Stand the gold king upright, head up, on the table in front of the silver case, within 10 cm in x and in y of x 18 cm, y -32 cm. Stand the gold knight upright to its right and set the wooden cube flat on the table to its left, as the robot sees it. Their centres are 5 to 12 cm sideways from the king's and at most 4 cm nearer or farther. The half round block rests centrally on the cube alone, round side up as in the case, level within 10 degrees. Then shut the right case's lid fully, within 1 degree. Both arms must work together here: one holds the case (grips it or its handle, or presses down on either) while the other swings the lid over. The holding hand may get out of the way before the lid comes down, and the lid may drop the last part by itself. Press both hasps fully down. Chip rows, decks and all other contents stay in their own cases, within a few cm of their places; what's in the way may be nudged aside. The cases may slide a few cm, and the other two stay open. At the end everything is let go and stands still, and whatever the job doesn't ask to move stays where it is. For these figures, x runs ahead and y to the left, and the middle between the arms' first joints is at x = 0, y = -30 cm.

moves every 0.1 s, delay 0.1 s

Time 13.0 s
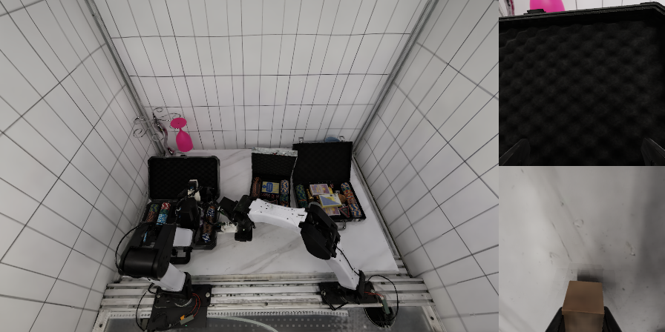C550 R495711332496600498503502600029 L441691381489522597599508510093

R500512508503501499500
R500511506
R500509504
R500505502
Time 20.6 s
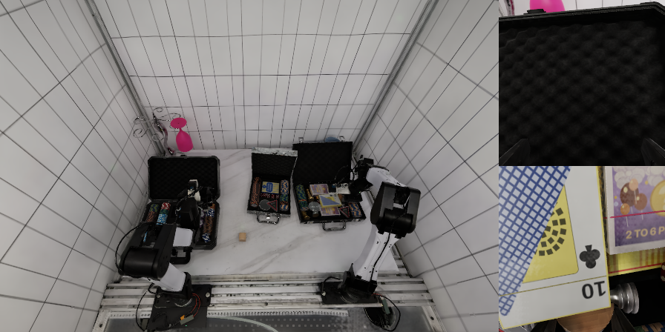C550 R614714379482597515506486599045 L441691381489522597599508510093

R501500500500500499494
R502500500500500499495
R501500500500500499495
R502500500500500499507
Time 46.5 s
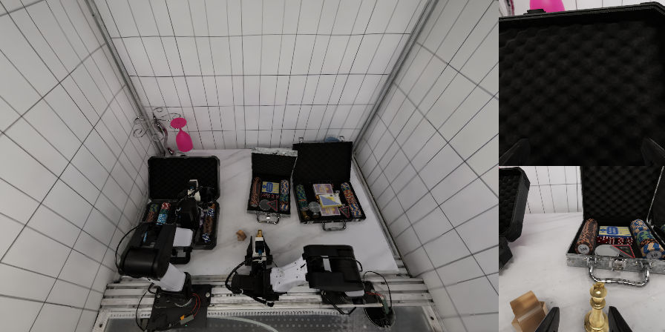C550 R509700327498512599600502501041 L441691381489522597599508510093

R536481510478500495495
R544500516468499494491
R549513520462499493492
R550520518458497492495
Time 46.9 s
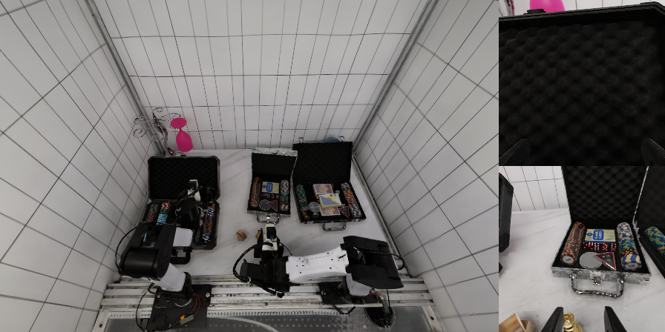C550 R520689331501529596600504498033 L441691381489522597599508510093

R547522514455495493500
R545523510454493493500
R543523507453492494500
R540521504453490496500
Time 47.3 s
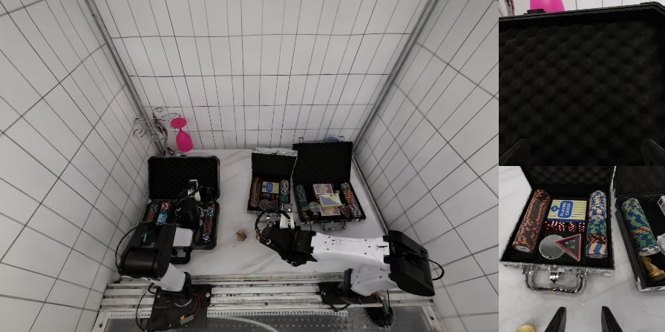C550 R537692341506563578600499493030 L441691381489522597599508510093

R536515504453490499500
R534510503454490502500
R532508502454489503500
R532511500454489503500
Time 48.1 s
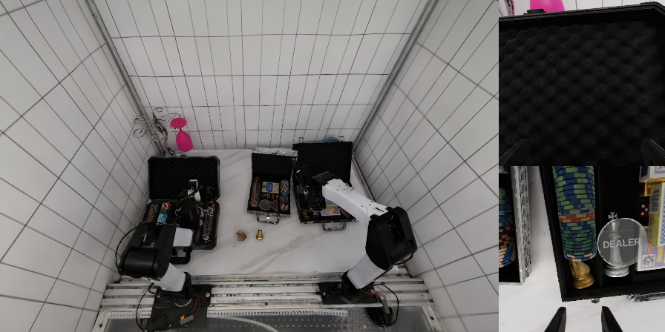C550 R566698356509599509600491497030 L441691381489522597599508510093

R507509486476494505500
R497515483483495505500
R491519485488497505500
R489519489493499505500
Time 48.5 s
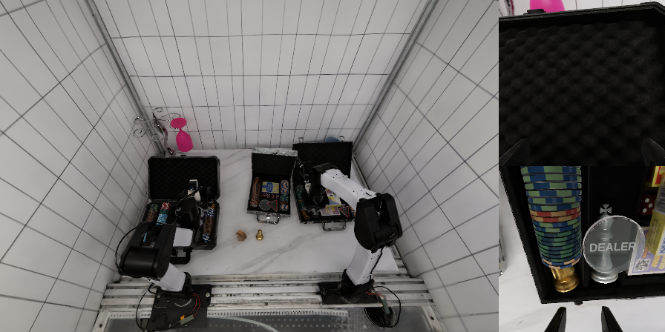C550 R570702356509599491600491504030 L441691381489522597599508510093

R489521490494500504500
R490516492495500504500
R490510493496500504500
R491504493496500504500
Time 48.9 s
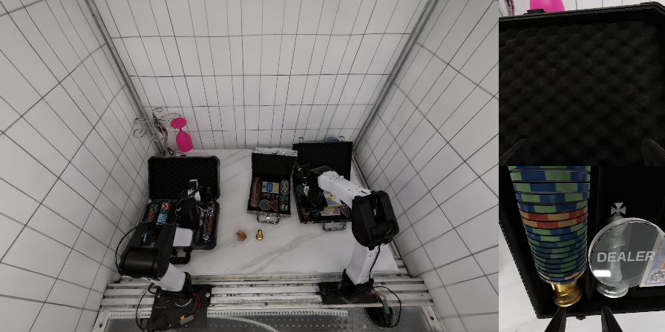C550 R570707355509599488600491505030 L441691381489522597599508510093

R492502492496501504500
R493502491496501504500
R493502491496501504500
R494502492496501503500
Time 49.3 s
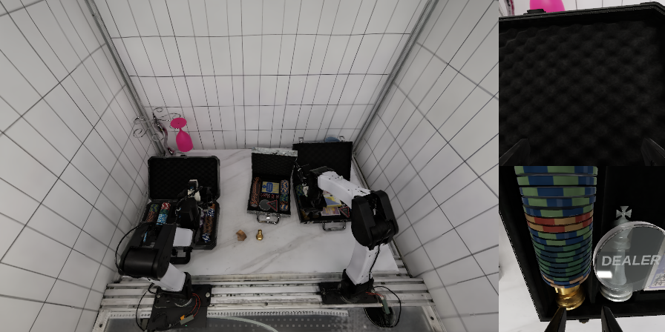C550 R569708355508599488600493505030 L441691381489522597599508510093

R496501494497500502500
R498500496
R500500496
R501500497
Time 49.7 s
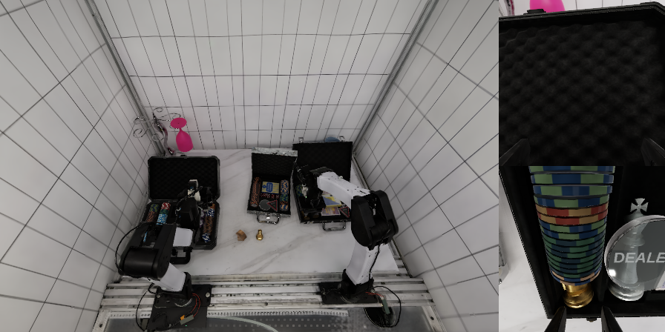C550 R568708354505599487600496505030 L441691381489522597599508510093

R501500498
hold
hold
hold
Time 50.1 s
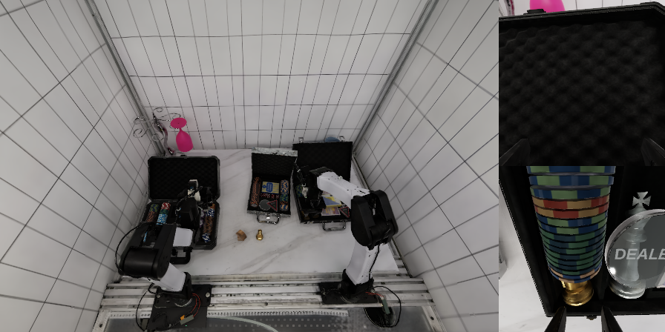C550 R568708353505599485600496505030 L441691381489522597599508510093

hold
R498504501
R496509501
R496513502
R497516503
R498515504
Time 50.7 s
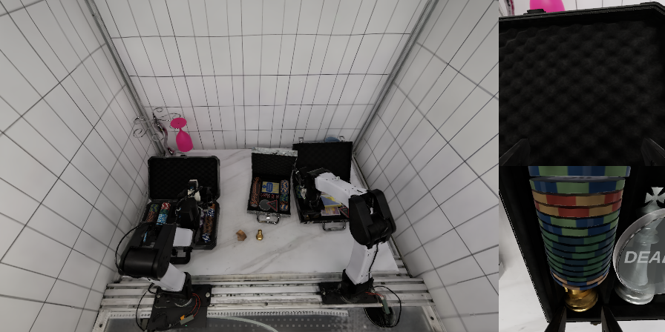C550 R567710353506598483600495506030 L441691381489522597599508510093

R498515505
R498510506503500501500
R498506505
R499507505
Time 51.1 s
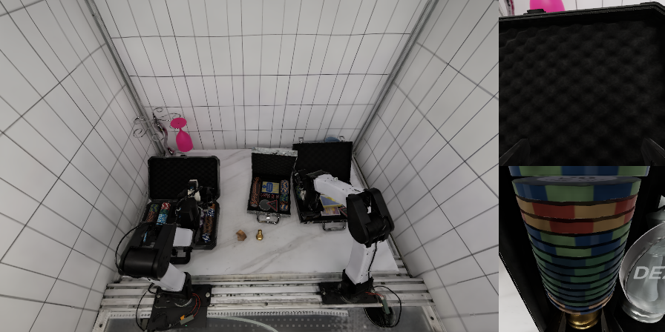C550 R567713352506598483600495505030 L441691381489522597599508510093

R499507505
R499507505
R499508505
R499508504
R499508503
R499508503502500500495
R499509503502500500495
R499509503502500500495
R499509503501500500506
R499509503
R499509503
R499509503
R499509503
R499509503
R499509503
R499509503
R499509503
R499509503
R499509503
R499509503
R499509503
R499509503
R499508503501500500514
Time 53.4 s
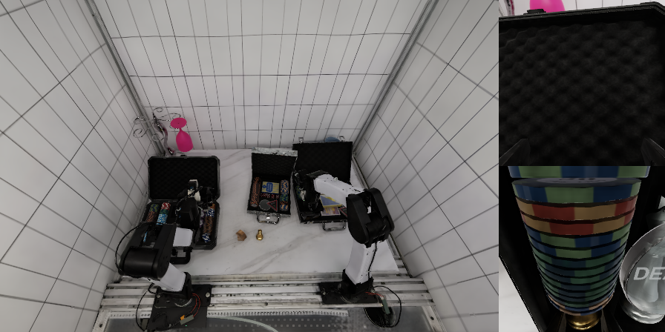C550 R567713353506598483600495505029 L441691381489522597599508510093

R499507503501500500505
R499506503
R499504502
R499505502
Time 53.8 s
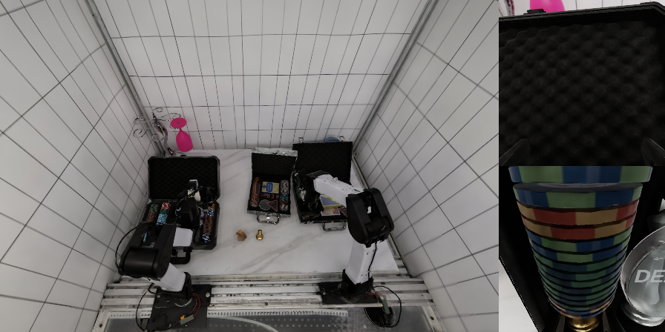C550 R567713353506598484600495505032 L441691381489522597599508510093

R499506502
R499507502
R499508502
R499508502
R499508502
R499507502501500500495
R499508502501500500495
R499505502501500501492
R499504501500500500495
R499504501500500500495
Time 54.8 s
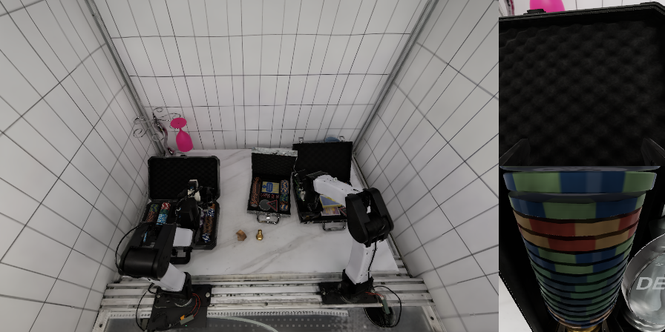C550 R567714353506599484600495505030 L441691381489522597599508510093

R500500500500500500506
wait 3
R500495500
R500489500
R500484500
R500478500
R500473500
R500468500
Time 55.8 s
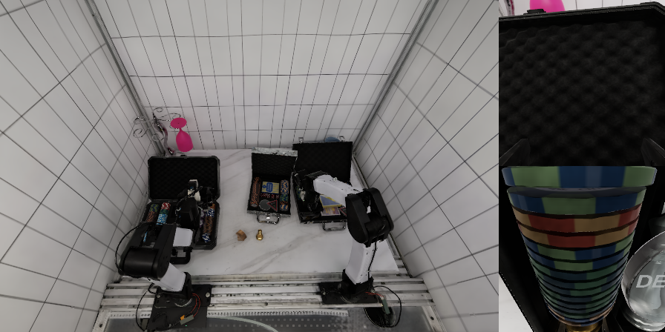C550 R567714353506598484600494505030 L441691381489522597599508510093

R501458501
R501448501
R498437500505500501500
R495429499509500502500
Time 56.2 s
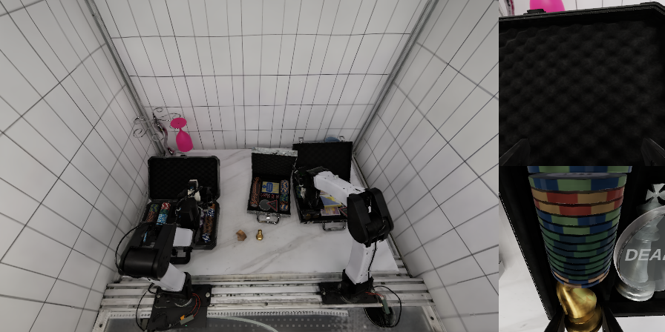C550 R567708352507598480600494505030 L441691381489522597599508510093

R485439495519501503500
R480454486525501503500
R474472479530502503500
R471484483535504504500
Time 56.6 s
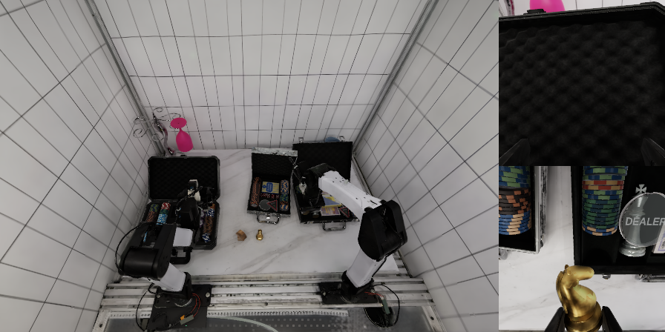C550 R561694349504600497600496507030 L441691381489522597599508510093

R468487493541506506500
R466485500545508508500
R464481505547509509500
R463478507548510511500
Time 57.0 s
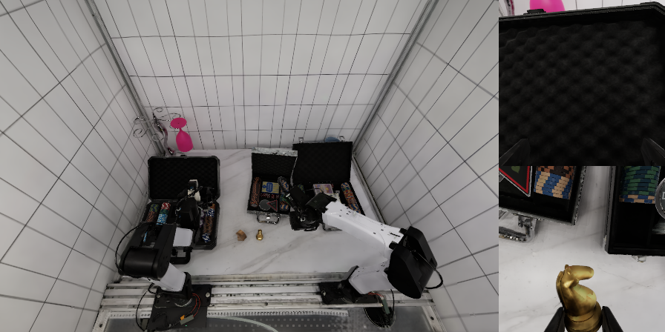C550 R551697338502596527599495509030 L441691381489522597599508510093

R463476508548511512500
R464474507549511513500
R466473508548511514500
R467472507546511515500
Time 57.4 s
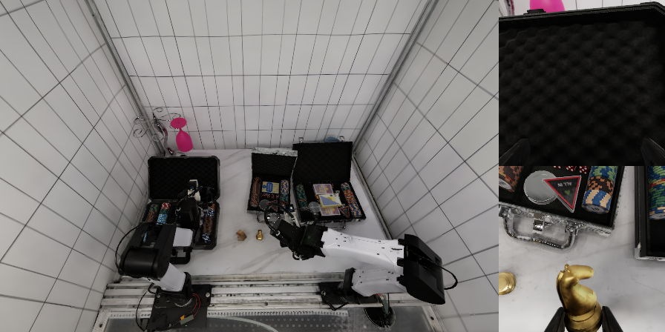C550 R539699332497579561599496510030 L441691381489522597599508510093

R474482509539512515500
R480490509533511514500
R488498511525510513500
R492503511519508512500
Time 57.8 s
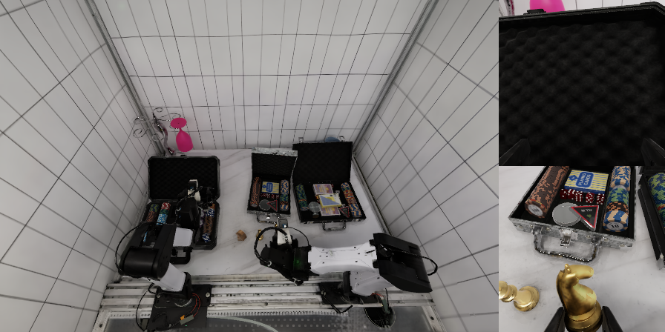C550 R531703331496557582600498507030 L441691381489522597599508510093

R493506510514506512500
R493509509511505511500
R492509508509504510500
R492509507508503509500
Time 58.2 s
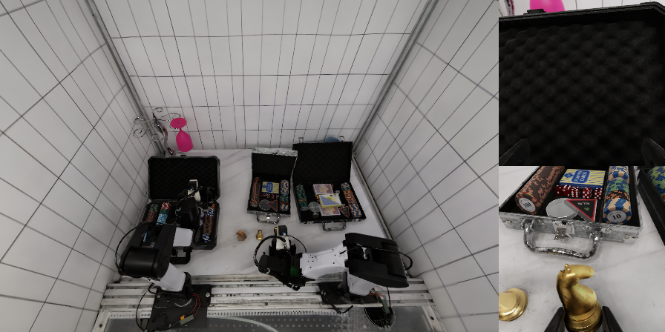C550 R531713331497550587600500504030 L441691381489522597599508510093

R492504507507503509500
R493501506506503508500
R494502503504502506500
R496505500502501504500
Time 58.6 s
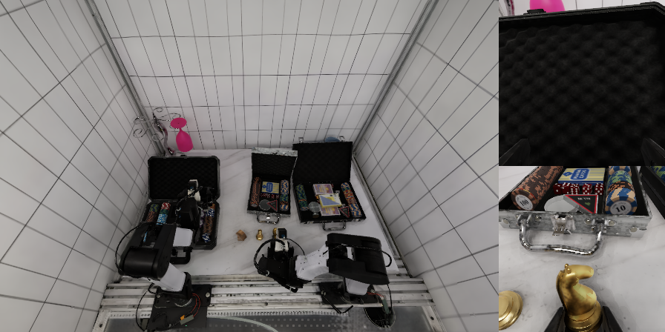C550 R530717333497544590600505501030 L441691381489522597599508510093

R498504499
R499504498
R499503498497499501500
R499504498497499500500
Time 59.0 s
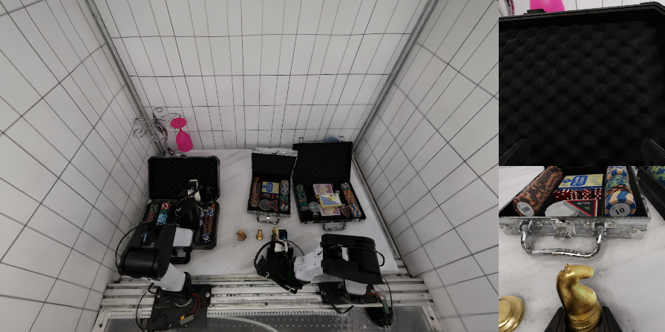C550 R530717333497541591600508500030 L441691381489522597599508510093

R499504498497499500500
R499504498496498500500
R499503498497499499500
R499503498497499499500
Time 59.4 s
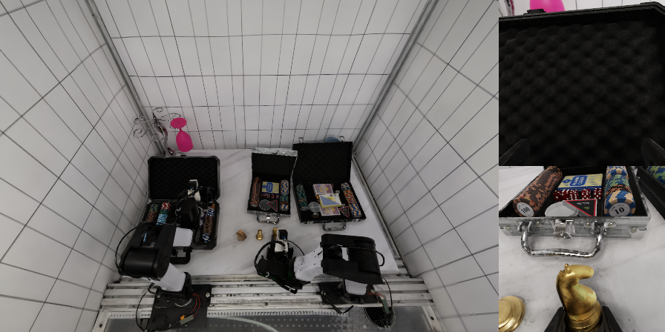C550 R530717333497541591600509500030 L441691381489522597599508510093

R499503498497499499500
R498502499497498499500
R498502499497498499500
R498502499498498499500
